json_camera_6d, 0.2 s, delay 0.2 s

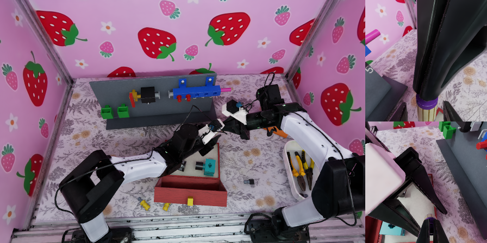R 140 19 793, -86 18 48, 13 -83 54, 7. L 116 39 824, 71 -33 62, 56 79 -22, 40. Camera 874, 1 -55 -84
{"right": {"position": [0.140, 0.019, 0.793], "rotation": [-0.496, -0.526, -0.691, 0.128, -0.831, 0.541], "gripper": 0.007}, "left": {"position": [0.116, 0.039, 0.824], "rotation": [0.424, -0.511, -0.748, 0.564, 0.795, -0.223], "gripper": 0.040}}

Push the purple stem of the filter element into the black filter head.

{"right": {"position": [0.140, 0.019, 0.793], "rotation": [-0.495, -0.526, -0.692, 0.128, -0.832, 0.540], "gripper": 0.000}, "left": {"position": [0.120, 0.035, 0.822], "rotation": [0.407, -0.509, -0.759, 0.565, 0.793, -0.228], "gripper": 0.041}}
